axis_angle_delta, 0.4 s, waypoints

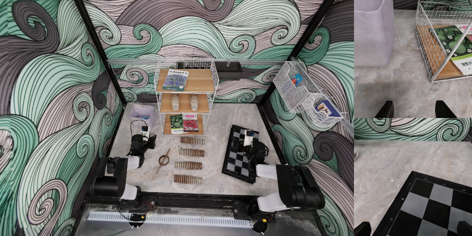R 386 -288 94, 93 8 -36, 9 -100 0, 92. L 368 282 82, 88 -18 -45, -14 -98 12, 44. Camera -101 60 897, 61 7 -79, 8 -100 -2

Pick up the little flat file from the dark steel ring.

left position: -16.5 -5.9 -1.6; rotation: 0.42 0.82 -0.38 27.7; gripper: 3.0
